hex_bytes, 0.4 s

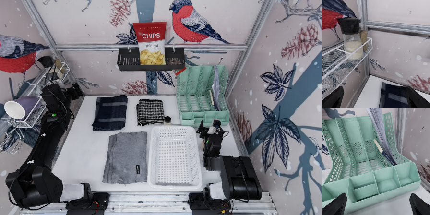R 283 746 484, 22 11 97, 97 10 -23, 87. L -476 519 564, -34 14 93, 94 -3 35, 87. Camera 896, 0 77 63, 100 0 0

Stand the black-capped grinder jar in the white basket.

800800800800800800000AE96D79E47F47F7803000
